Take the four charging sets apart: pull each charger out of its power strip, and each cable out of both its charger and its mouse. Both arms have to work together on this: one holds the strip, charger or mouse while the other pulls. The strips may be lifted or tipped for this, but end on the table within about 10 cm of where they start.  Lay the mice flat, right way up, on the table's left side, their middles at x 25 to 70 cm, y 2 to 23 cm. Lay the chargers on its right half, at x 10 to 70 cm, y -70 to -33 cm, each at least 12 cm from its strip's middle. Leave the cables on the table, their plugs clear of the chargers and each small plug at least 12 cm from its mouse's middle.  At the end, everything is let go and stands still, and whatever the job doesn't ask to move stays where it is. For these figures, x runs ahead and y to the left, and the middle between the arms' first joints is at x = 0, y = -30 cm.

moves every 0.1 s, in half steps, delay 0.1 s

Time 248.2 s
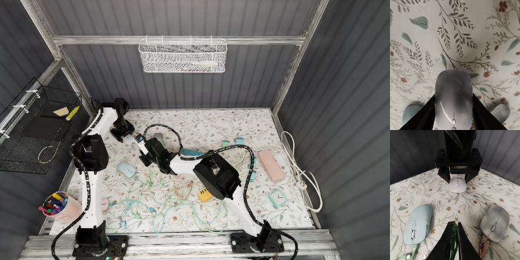C551 R434699378432548556563499578013 L406709404491599510565498576057

R511548491482502480490 L448488564521520522490
R509544491483502483490 L445490571523522526490
R509544491484502484490 L442492576525526527490
R503548495488500489490 L451512570523522523490
R501550498493500493490 L460534557519516518490
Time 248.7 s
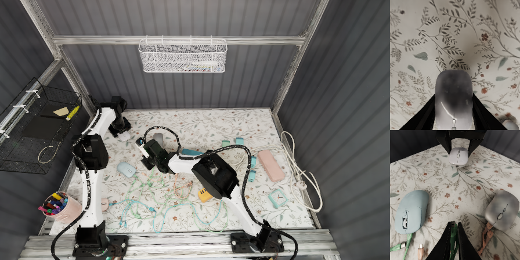C551 R437710375439562550563499578013 L397711414480596521575501566057

R498538499495500497529 L473540542514510512490
R497520500497500500529 L483546527509506509490
R496502502499500502523 L488542524508504506490
R493494503 L488536521508502506490
R493494503 L488520521508502506490
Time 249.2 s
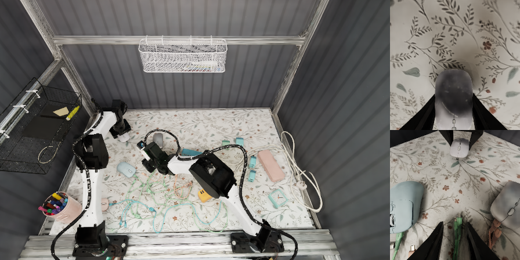C551 R438715375441565548563499578041 L395719417478595524577501563057

R495496504 L488510521508502506490
R498476499 L490510515507502505518
R503456495 L489510512505502503518
R509436491 L490510510505502503517
R512416489 L490506510
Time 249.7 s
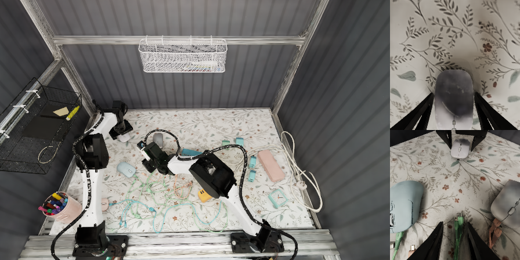C551 R438715374442566548563499578041 L394719418478594527578500563074

R514396488504500505500 L490506508
R516390484503500507500 L493502507
R523408482 L502474494
R529434479500500503500 L513446482
R534454475 L523420474
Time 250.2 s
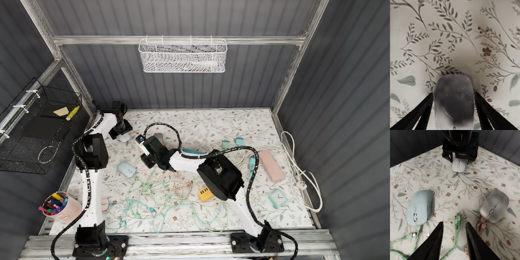C551 R440700373440563549563500577041 L393720419477593528578501563074

R528470481 L522420476
R529466483504500505500 L544412475501506498500
R531460483508500510500 L567412474504512498500
R537456482511500512500 L587416470502518497500
R534444487516500519500 L601426468502522497506
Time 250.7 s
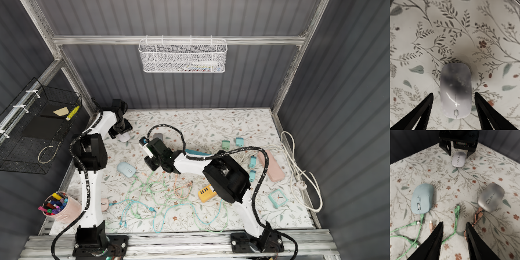C551 R446701368441565548563500578041 L399713414477594526580503559074

R530440492518500523500 L601436471502524497506
R531442490518498523500 L599446469501526496500
R521446498516498519500 L571454479503518495500
R524446500516500519500 L571452479503520495500
R526446498518498520500 L580450476505522493500
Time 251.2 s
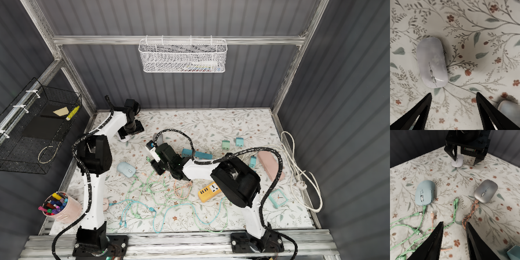C551 R452698365437558552564500577041 L415710410480594527588505547080

R536450491518498520500 L595446476506526492500
R525450496516498516500 L576444485506520492500
R522448496517498517496 L586444485507522490506
R525448493518498520500 L589448481506522492506
R534454490518498520500 L591446478504524491500
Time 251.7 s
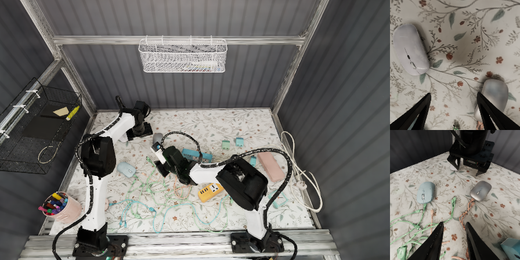C551 R457697363434551555564500577038 L428709406485595528593505535085

R526454494516498516500 L573446480504518491500
R519450497516496516500 L569448478503518492500
R517450497516496516500 L561448479503516492500
R519456494514496515500 L555446480503514492500
R518460495514498512500 L549444483504512491500
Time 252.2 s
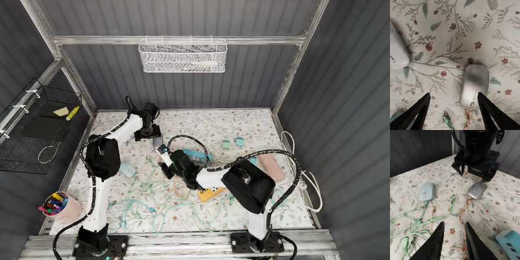C551 R462696361432546557564501577038 L439708404488595528597505526085

R514460498512498511500 L546444486504512491500
R512460496512498511500 L544442489507510490500
R514462498512498511500 L541442490507510490500
R514466498510496510500 L540440491507508490500
R514466498510496510500 L539440490507508490500
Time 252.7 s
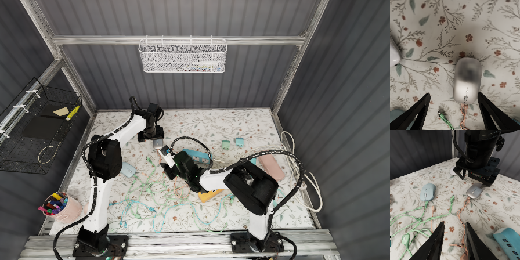C551 R464695360430543558564501577038 L443708402490596528598505521085

R511466498510498510500 L539440490507508490500
R510466497509498509500 L533440494507508490500
R507466497510498507500 L528440495507506490500
R506466499508498506500 L524440497509504491500
R506468499508498506500 L521440498509504491500
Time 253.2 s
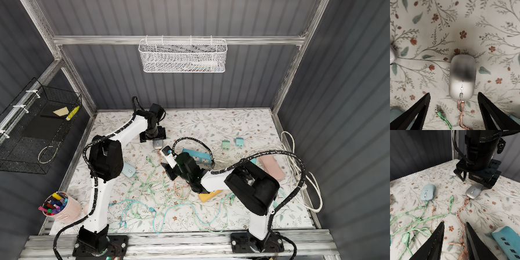C551 R465694360430541558564501577038 L445708401491596527598504519085

R506470499508498506500 L521442498509504491500
R506474499507498505500 L521440498509504491500
R503484500 L520446499507504493500
R502496501 L514464500505502493500
L507490497
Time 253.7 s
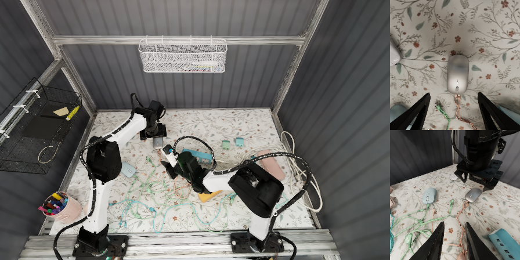C551 R465690360428537559563500577038 L448699402495594533598500517085

R501506498 L499512494
R500506500 L496516495
R500504500 L495516497
L497514498
L498514499
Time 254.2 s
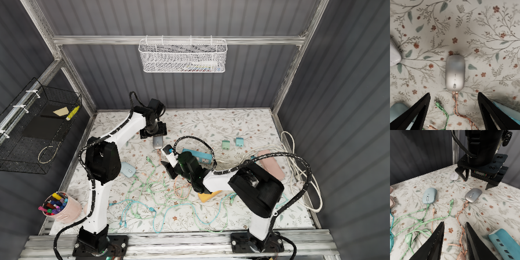C551 R465690360428537559563500578038 L449699401496595532599499517085

L498514499
L498514499
L498514499
L498514499
L499540509
L498566523499502502500
L502568526
L501576533500504500493
L500572539503504500493
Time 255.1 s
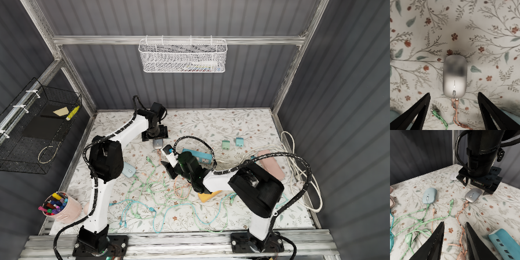C551 R465690360428537559563500578038 L449709402494596529599501516083

L497560539506504499500
L494550537507502497500
L495524528507502497500
L497508522507502497500
L497502515
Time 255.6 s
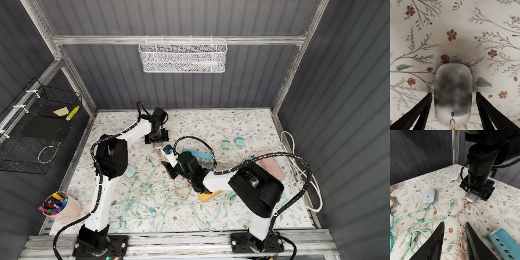C551 R465690360428537559563500578038 L449718406495595530599500515079

L496502512
L496502509
L494502508
L495502507
L497504505
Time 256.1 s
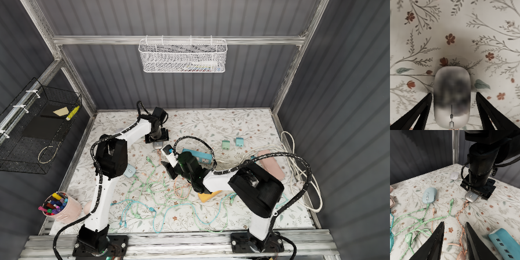C551 R465690360428537559563500578038 L449718407496595531599499515079

L498504503500500500460
L500504500500500500460
L500502500500500500460
L500502500500500500460
L500502500500500500460
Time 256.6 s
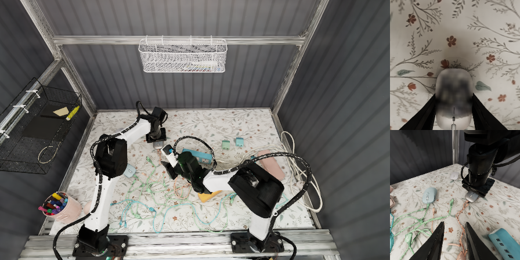C551 R465690360428537559563500578038 L449718408496595531599499514057

L500502500500500500460
L498476489
L495450479
L483446471492486497490
L471440465486474492490
R477496518 L461440468485464490490
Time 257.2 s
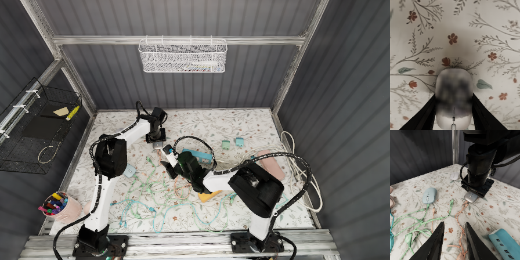C551 R465690360428537559563500578038 L448718406496596528599500517057

R455488537 L455440471485458487490
R445484544 L460442477488462489490
R442486545 L466442479489462488490
R443492543 L469444478489462488490
R445498540 L473450479491464489490
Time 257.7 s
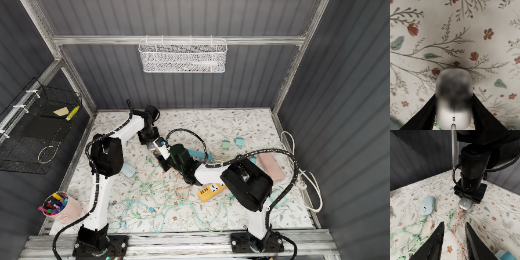C551 R454686369428535560563499577038 L439715402496598517592498538057

R445508540 L466454476486460488490
R448518537 L464456475486460488490
R458522529 L471458479488466489490
R468530521 L471466475487466491490
R474532516 L475468473487468491490
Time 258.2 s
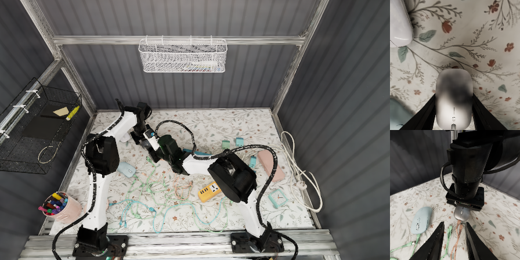C551 R444687378428536559563499577038 L432712399499600509582496557057

R474530516 L478470475487470491490
R478526511 L480470479489474492490
R487516505 L483470483490476493490
R493508500 L487476481489478495490
R495502497 L486480478487478494490
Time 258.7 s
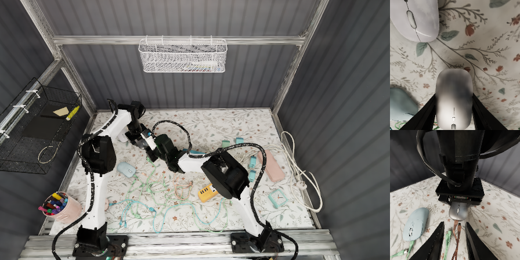C551 R441691381429537559564499577038 L427710397502600504573496568057

R495502497 L486482478487480494490
R495502497 L483482479489480495490
R495502497 L485480480489480495490
R495502497 L490480483491484496490
R496504495 L498480486494488498490
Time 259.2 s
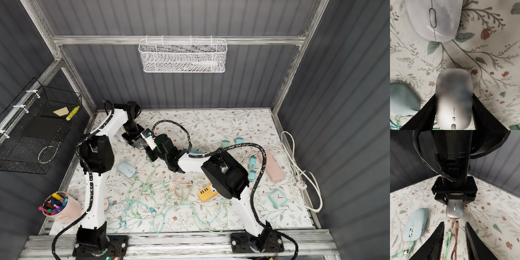C551 R441690381428537559564499577038 L424710396505600499567497574057

R496504495 L501480488496492499490
R498502496 L502480487496494499490
L504480488496496499490
L502480487496496499490
L502482490
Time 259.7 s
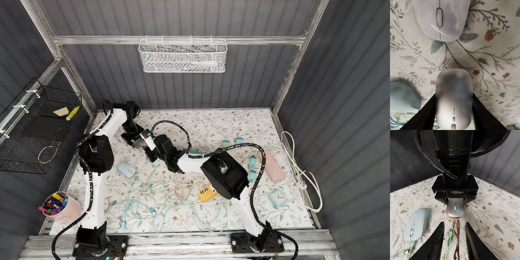C551 R440691381428537559563499578038 L424710395505600498565498576057

L502486494
L502490497
L503492500
L501496498
hold
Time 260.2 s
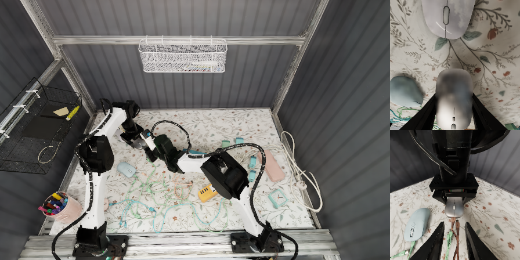C551 R440691381428537559563500578038 L424708394505600496564500577057

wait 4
R489526509
R479550520501500498500 L500496503
R474556523 L500494503
R479546520 L500494503
R485510514505500503500 L500494503
R486480512508500506500 L500494503
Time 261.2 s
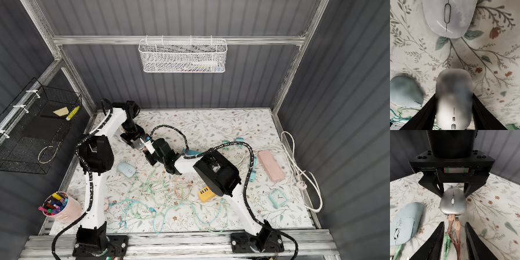C551 R438704382430543557563500578038 L424709394505600496564500577057

R489468512510500507500 L500494503
R491472509508500506500 L500494503
R494478505508500506500 L500496503
R495478507507500505500
R495480507507500505500
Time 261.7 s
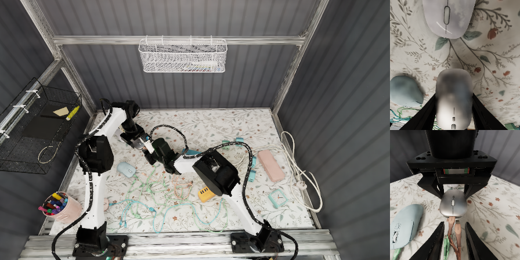C551 R437702383429540558563500577038 L424708394505600497564499577057

R497486505
R498488503
R499494502
hold
hold
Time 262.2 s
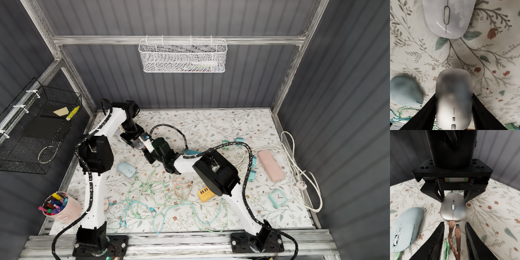C551 R437700384428538559563499578038 L424708394505600497564499577057

R502500501500502500462
R500500500500502500462
R500500500500500500482
R500500500500502500482
R500500500500502500482
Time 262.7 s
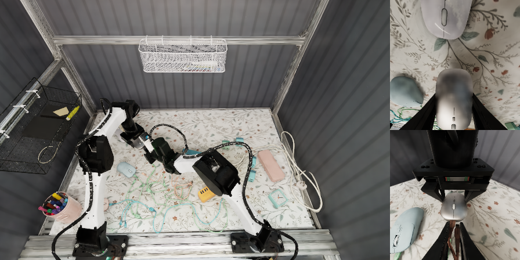C551 R437700384428537559563499578019 L424708394505600497564498576057

hold
R510492492 L492504504500496503490
R519484487 L485506511504496505490
R527478480 L479506517504494508490
R532472476 L473508520508494510490
R529472476500500500490 L467510526509492511490
R521478483 L455514532512492514490
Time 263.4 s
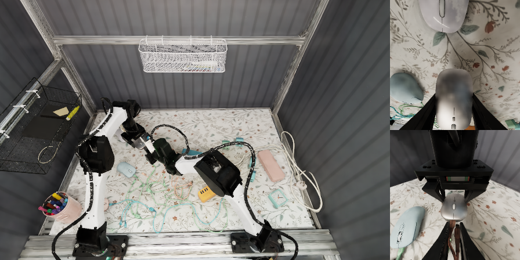C551 R439699382429537560564498577019 L427707393507600495565499576057

R516480487 L443516540515490518490
R512480489 L436516546516490519490
R512480489 L433516551520488521490
R512480489 L428518554521488522490
R512480489 L423518558523488523490
R511482491 L423518558523488523490
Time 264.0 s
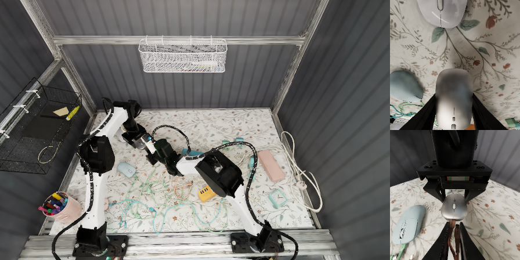C551 R440698381429537560564498577019 L425707395505600499564498576057

R506486495 L437518541515490518490
R503494495 L467518519505496513490
R502506497 L486518510501500508490
R502510497 L490518508500500507490
R501508498 L491518506
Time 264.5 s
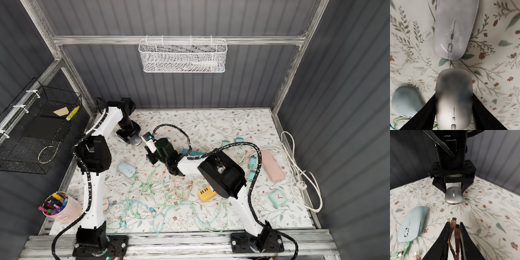C551 R441695381429536560564498577019 L417707400499600506560496580057

R500504500 L492518504
L495518504
L497518500
L498514499
L500506500
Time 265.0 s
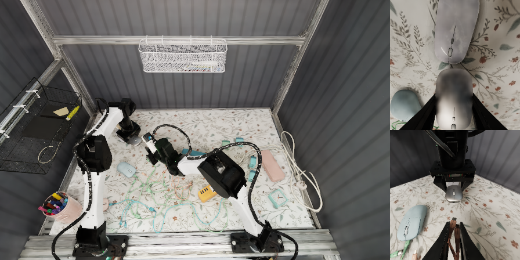C551 R441696380429537560564498577019 L416709401496600505560498580057

hold
hold
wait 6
R503516495493500493490 L470500491505502506490
R509532491486500485490 L440500485510504514490
R512540489482500480490 L427494483512504518490
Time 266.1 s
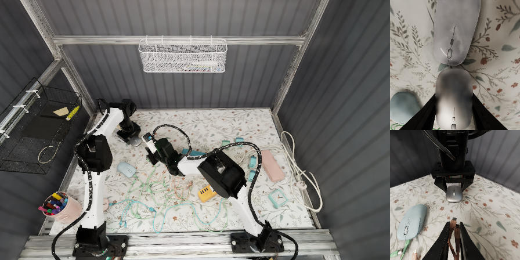C551 R442698380430540559564498577019 L415713398495600503562501579057

R512540489482500480490 L407468496524504522490
R511534491481502482490 L400448511534506524490
R509528491483502483490 L404446508534506524490
R510530492483502483490 L404454511533508526490
R511536491481502482490 L404466511532508527490
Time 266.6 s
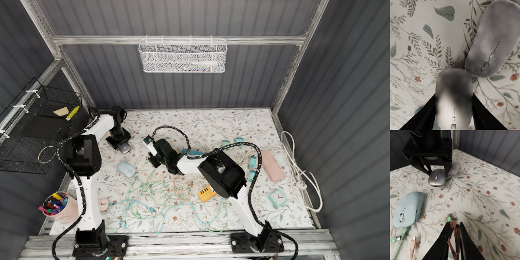C551 R444705378435554554563498577019 L398713394483598510563503578057

R513540492483502483490 L427494510526506523490
R510544492484502484490 L446512514520506517490
R508552496488502489490 L471514521519504511490
R505560496491502491490 L485514521517504507490
R501556498492502494524 L487514518514502505490
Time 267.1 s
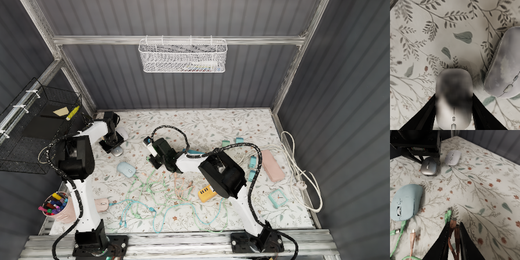C551 R446708376439561551563498577019 L390718393476596517565503576057

R501550498493502495524 L488518514511500505490
R502536501495502497521 L490516508508500503490
R502526501 L490514503
R500526500 L492514501505500503518
R500526500 L490514500503500502518
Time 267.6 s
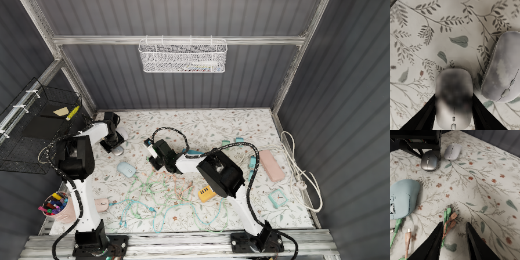C551 R446711376440563550563499578041 L390718395475595520565501576058

R506496495 L490514500503500502517
R513462492 L491510499
R518426485 L492508497
R523398482 L492504497
R523382467 L504466488
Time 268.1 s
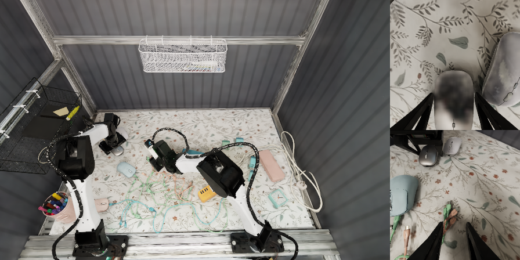C551 R447709375441565549564499577041 L389720395474594522565500576074

R525390454502498504500 L515430479
R521428434500494500500 L530412460496498495500
R517464419498490499500 L543396449496496492500
R511484425498490499500 L543400452500496490500
R509488428500490500500 L554426440495494487506
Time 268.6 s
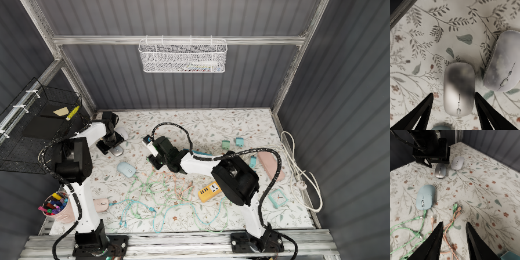C551 R450696365438563547560500580041 L391710390475595520564501576074

R505474433502490504500 L563452424489492480506
R502462441505490506500 L563470420486492478500
R499454438508490510496 L567470415486492475505
R498454440509490511500 L565464421488492475505
R501462442508492510500 L562462426490492476500
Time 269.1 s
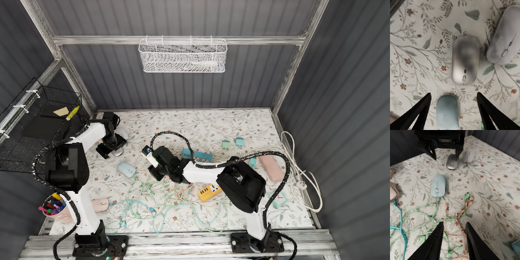C551 R450696353435563542555500584038 L399707378483598512562502578084

R500466458506494509500 L549464447494492481500
R500466468506496509500 L545468453493494483500
R502468472505496506500 L541472455491494484500
R503468471505496506500 L540474453493494485500
R502468472505496506500 L539472454495494487500
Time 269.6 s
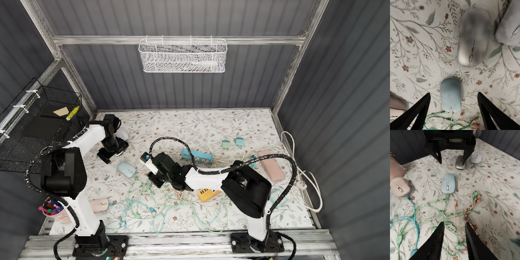C551 R450695346432562540551500586038 L404705371489599507560501580084

R504470476505498506500 L536470462496496488500
R505472479505498506500 L533470467496496488500
R505472482505500506500 L531472470496496488500
R505472482505500506500 L530474467495496489500
R504472483505500506500 L530474467495496489500
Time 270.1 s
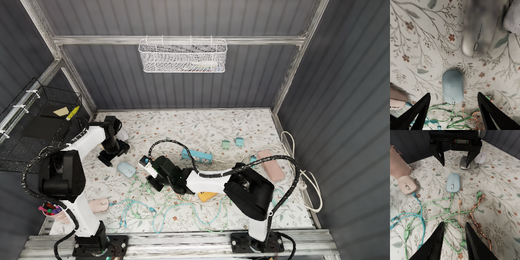C551 R450694342431561538549500587038 L407704367493600505559501581084

R505472486504500505500 L528474471497498490500
R506472492504502505500 L524474476499498492500
R506474495504502505500 L519476479499498492500
R506474495505502503500 L520476482499498494500
R506476495505502503500 L519476484499498494500
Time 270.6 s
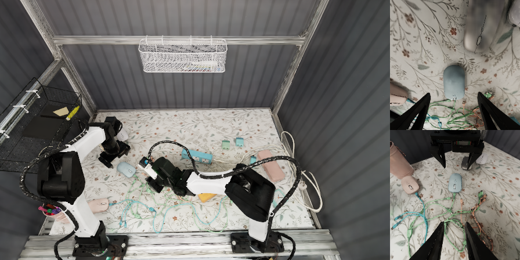C551 R449694341430560538548501588038 L408703365495600503558500581084

R506476495505502503500 L517476483499498494500
R507478497 L515478486
R504486501 L510486490
L505496496
R502506501 L503500500
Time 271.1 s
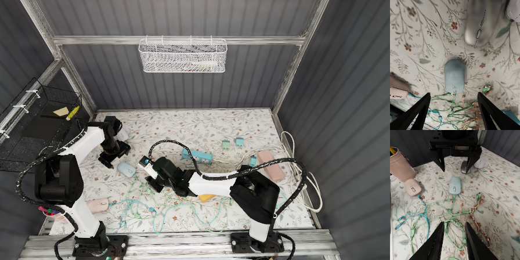C551 R450690340429558540549500587038 L411700363497600503557499582084

R500506500
R500504500
L499502504
L499502504
L499502504
L499502504
L499500504
L499500504
L499500504
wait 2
L499530504
L499560504500498500500
L500580503500496500495
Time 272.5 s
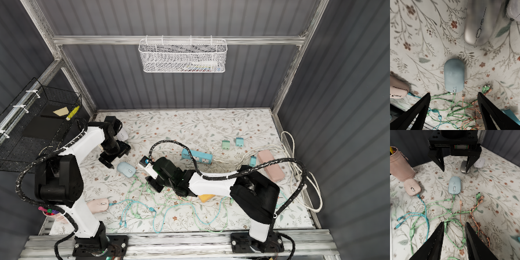C551 R450690340429558540549499587038 L411701363497600504557498582084

L500592497497496500495
L502576501
L501562506
L499548504
L499544502
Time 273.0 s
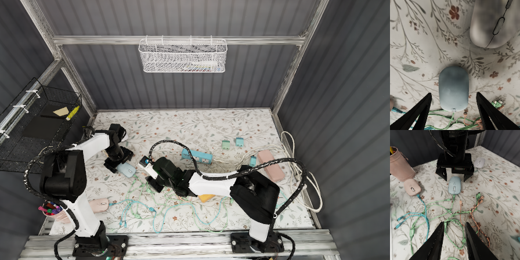C551 R450690340429558540549499587038 L411714364497600503557499582080

L498534496
L497526493
L497518490
L497516490
L496516488494498501500
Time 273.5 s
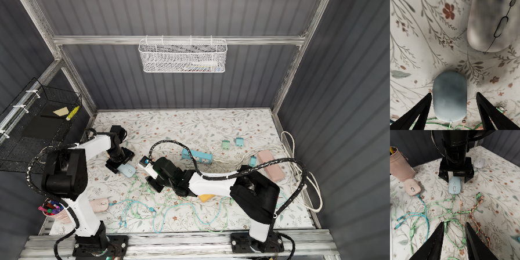C551 R450690340429558540549499587038 L411717365497600505557497582080

L496514488494498501500
L499510492
L498504496
L498500499499498502460
L498500499499500502460
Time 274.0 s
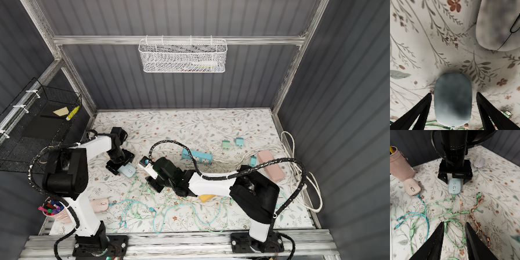C551 R450691340429558540549499587038 L411719363497600503556499583062

L498500499500500500460
L498500499500500500460
L498500499500500500460
L500500500500500500460
L501478498
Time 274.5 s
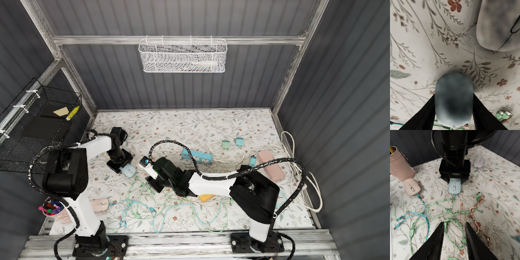C551 R450691340429558540549499587038 L411719363497600503556499583058

L501458498
L501442498496498495490
L499428502497494490490
R474506516 L500428507494490484490
R451510529 L500438500492488477490
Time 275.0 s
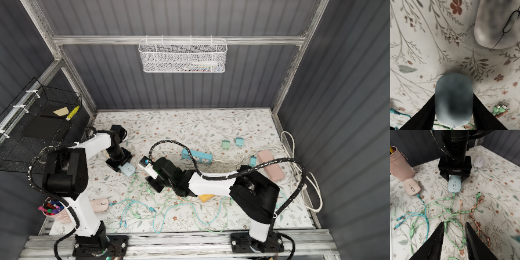C551 R450691340430559540549499587038 L411713363499600499555501584058

R442508535 L501450496492488477490
R443496533502500504494 L504468491491492481490
R451486529502500504494 L510480490494496488490
R454486527 L509484494497498490490
R466490520 L507486500499498492490
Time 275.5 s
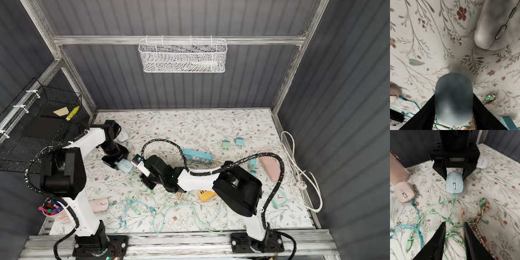C551 R439695346430558540549499587033 L410709363506600496551501586058

R475498514500500500495 L506486502499498494490
R480500511500500500495 L503486502
R478498511 L500492503
R479496512
R479492512
